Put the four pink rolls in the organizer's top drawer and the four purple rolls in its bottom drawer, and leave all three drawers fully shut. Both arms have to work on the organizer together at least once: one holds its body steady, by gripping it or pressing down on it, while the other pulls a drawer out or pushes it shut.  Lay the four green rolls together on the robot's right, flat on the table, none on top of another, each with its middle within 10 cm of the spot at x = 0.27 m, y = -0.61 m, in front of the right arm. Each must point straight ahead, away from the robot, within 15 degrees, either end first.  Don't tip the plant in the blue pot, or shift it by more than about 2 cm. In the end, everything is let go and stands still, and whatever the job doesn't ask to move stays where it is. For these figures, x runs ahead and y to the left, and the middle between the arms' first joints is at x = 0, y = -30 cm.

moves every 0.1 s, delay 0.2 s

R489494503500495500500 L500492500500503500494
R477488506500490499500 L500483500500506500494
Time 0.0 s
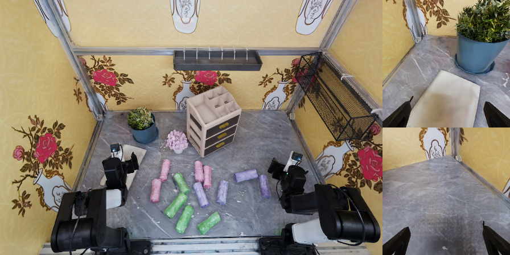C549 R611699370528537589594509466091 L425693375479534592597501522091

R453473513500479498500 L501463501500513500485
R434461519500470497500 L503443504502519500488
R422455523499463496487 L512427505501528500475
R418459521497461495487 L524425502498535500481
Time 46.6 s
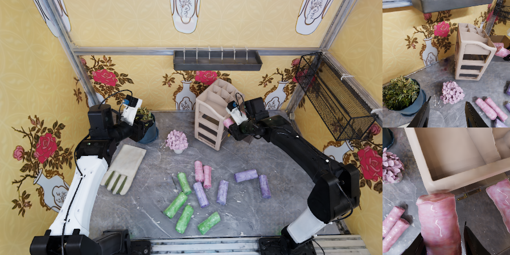C549 R551665391473577559584489553043 L462635378551535579584500446045

R508522490491502497500
R509505485491502497500
R511489481491502497500
R501472471490503497518
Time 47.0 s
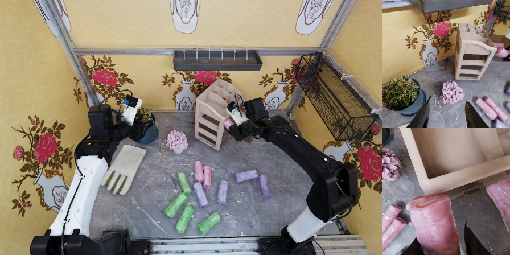C549 R551666392474577558584488553044 L462635378551535579584500446045

R489456464492504499518
R461454462497505501509
R437458461500506502500
R424471458499508503500
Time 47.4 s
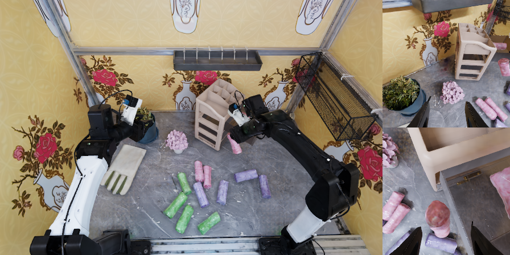C549 R553663384482585549585489551061 L462635378551535579584500446045

R426478462499511503500
R435491468500518502500
R440499471501522502500
R457523480503527502491
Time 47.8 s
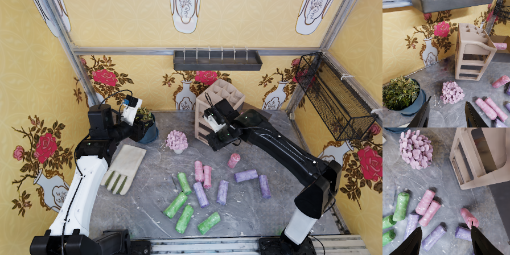C549 R527660370485589544585489551061 L462635378551535579584500446045

R473541488504530502491
R489554497509529503494
R491558506514526506500
R488554511517521508500
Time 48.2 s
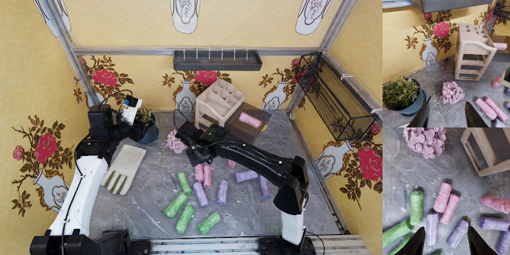C549 R514675359501591541593483534052 L462635378551535579584500446045

R480547514519517511500
R476527516518512513500
R476513515517509513500
R477494515514505513500
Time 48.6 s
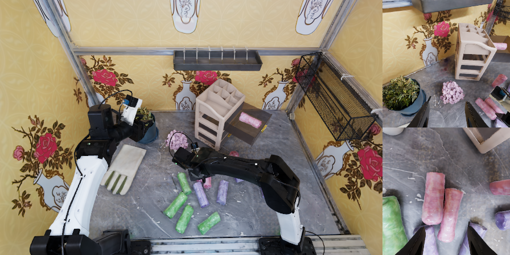C549 R518700358516588545596475513052 L462635378551535579584500446045

R478484513512503511500
R481481510509501509500
R483482507508501508500
R484482506507500507500
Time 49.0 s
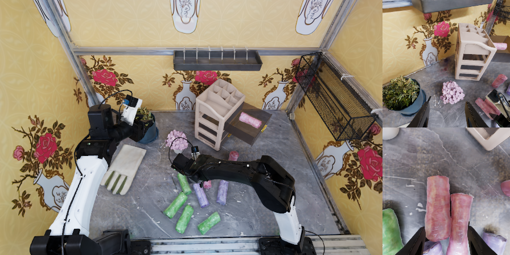C549 R516706360515585550598479506052 L462635378551535579584500446045

R484483506507500507500
R486484505505499506500
R489485504504500505500
R492486504503500504500
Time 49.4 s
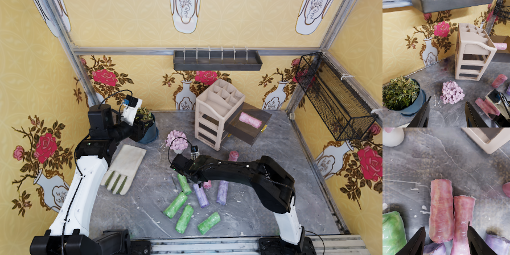C549 R514705360513584553598481505052 L462635378551535579584500446045

R495488503503500503500
R498492501
R499494500
R500495500
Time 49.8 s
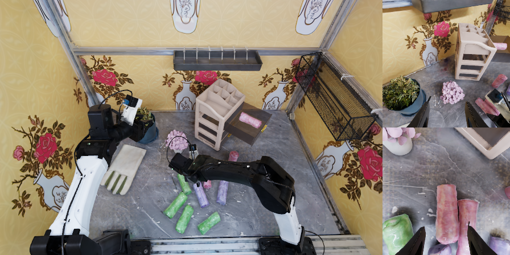C549 R512703361511583555599484505052 L462635378551535579584500446045

R500497500
hold
hold
hold
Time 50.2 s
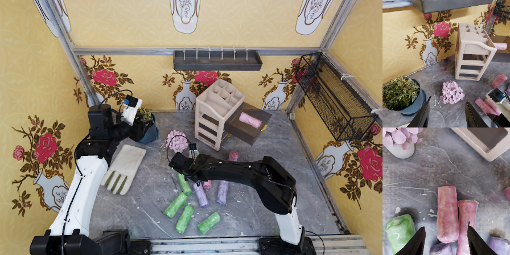C549 R512702361510582556599485505052 L462635378551535579584500446045

R502512504
R503524508499498500500
R504530511
R506536509498498498500
R506537511497499498500
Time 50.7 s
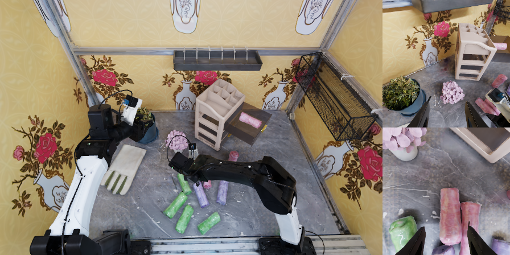C549 R511703362508581558599487505052 L462635378551535579584500446045

R506541510497499497500
R507542507496499496500
R508541505495499496500
R508534503495499496500
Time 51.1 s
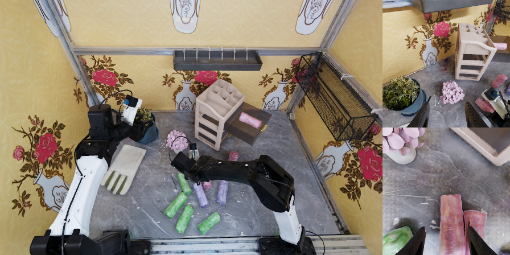C549 R511708366507580559599488505052 L462635378551535579584500446045

R507529501495499497500
R508526499495499497500
R508526497495499496500
R509527497495499496500
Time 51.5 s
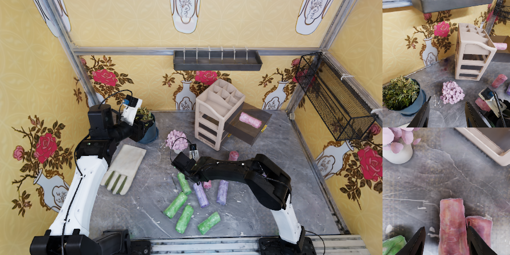C549 R511710368507580560599488505052 L462635378551535579584500446045

R509527497494499496500
R508524497495499496460
R504514498496500498460
R501506498498500500467
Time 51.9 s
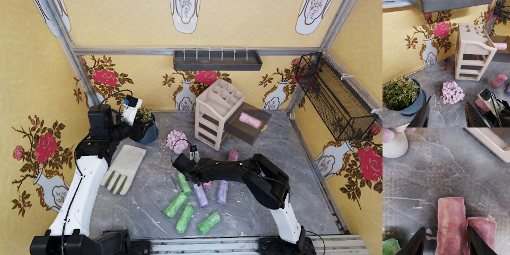C549 R512714368508581558599486506042 L462635378551535579584500446045

R501506498498500500473
R501506498498500500473
R501506498498500500473
R501505498
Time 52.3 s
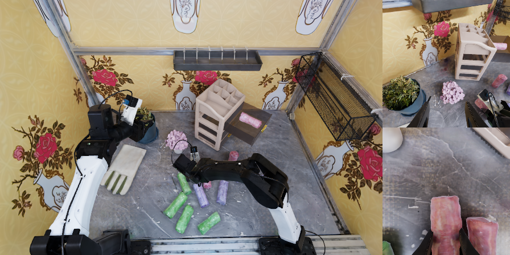C549 R513715368509582557599485506027 L462635378551535579584500446045

R501505498
R501505498
R501505498
R501504498
R501504498
R501504498
R501504498
R501503498
R502503498
R502503498
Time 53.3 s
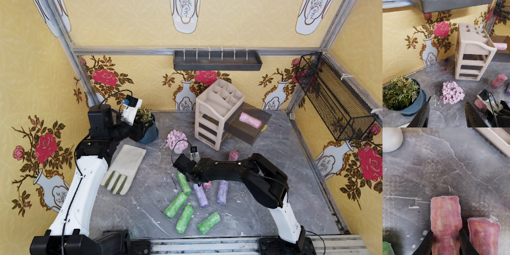C549 R512716368508582557599486506027 L462635378551535579584500446045

R502503499
R502503499
R502502499
R502502499
R502484497
R502465495
R502444481498497499490
R502425466498494501490
R510403465497488504490
R514389470497483508490
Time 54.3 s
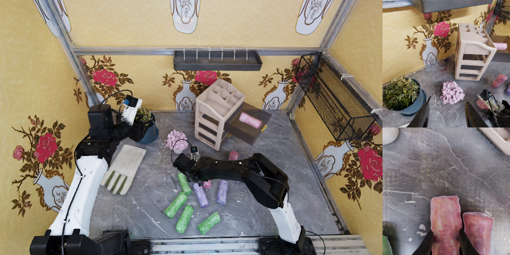C549 R515713364512585552598482508027 L462635378551535579584500446045

R524386475495479508490
R532391476492477506490
R535394477491475505490
R536394476490472505490
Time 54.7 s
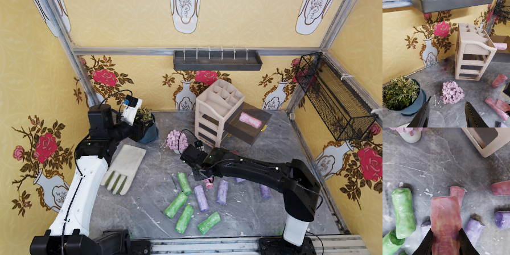C549 R520687354500590544596488525027 L462635378551535579584500446045

R545401490494470506490
R555410504498469508490
R561431526505470508490
R558446539510470509490
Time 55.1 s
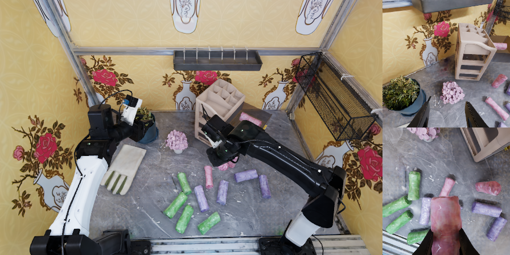C549 R531661353487594531589498546027 L462635378551535579584500446045

R551455548514469511490
R544457556517468512490
R538464559519469512490
R534470557519470511490
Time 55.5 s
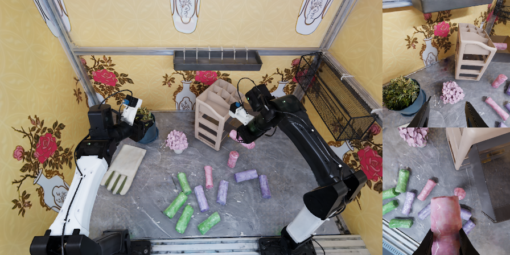C549 R554650370474593527580505560027 L462635378551535579584500446045

R521489551516476508490
R510505550514482506490
R496509538512487503490
R486501535513491503490
